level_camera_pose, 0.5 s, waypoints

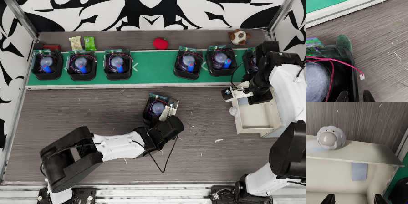R 331 747 351, 7 99 9, -18 -7 98, 41. L 46 841 307, 29 66 69, 91 2 -40, 17. Camera 881, -2 91 41, 100 2 0
R583687338507599509482493598041 L512710327529566569591502460017

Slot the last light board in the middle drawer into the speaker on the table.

R583697339507599512482490598042 L511704327528567569592502461017
